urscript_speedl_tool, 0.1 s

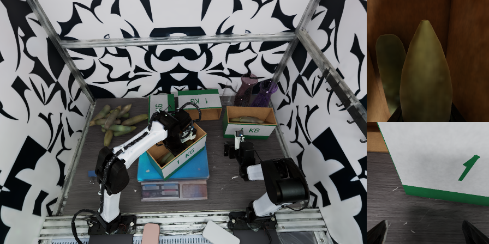R 263 907 489, -4 52 85, 100 -6 8, 91. L -30 804 382, 17 98 -7, 64 -16 -75, 44. Camera 959, -1 82 57, 100 1 0

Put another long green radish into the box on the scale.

speedl(in_tool([0.000, 0.000, 0.000, 0.00, 0.00, 0.00]), a=5) # right
rq_move(0) # right
speedl(in_tool([0.000, 0.000, 0.000, 0.00, 0.00, 0.00]), a=5) # left
rq_move(255) # left
